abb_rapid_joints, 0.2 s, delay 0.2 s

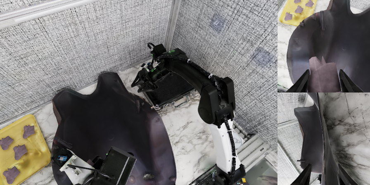R joints -3 135 121 -64 -55 31, 504 -196 154, 18 80 -57, -39 -47 -79, 47. L joints -54 91 94 -80 -36 -71, 262 106 263, 58 20 -79, 35 -94 2, 52. Camera 152 -2 752, 46 -27 -85, -51 -86 -1
T_ROB_R: MoveAbsJ [-3.0,135.0,121.1,-64.1,-55.0,31.1], vmax, fine, tool0;
T_ROB_R: g_MoveTo 47.0;
T_ROB_L: MoveAbsJ [-54.1,90.9,94.1,-79.6,-35.5,-71.2], vmax, fine, tool0;
T_ROB_L: g_MoveTo 51.7;

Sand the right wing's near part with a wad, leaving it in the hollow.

T_ROB_R: g_MoveTo 46.6;
T_ROB_L: MoveAbsJ [-54.4,90.7,95.0,-81.8,-37.9,-71.9], vmax, fine, tool0;
T_ROB_L: g_MoveTo 11.0;
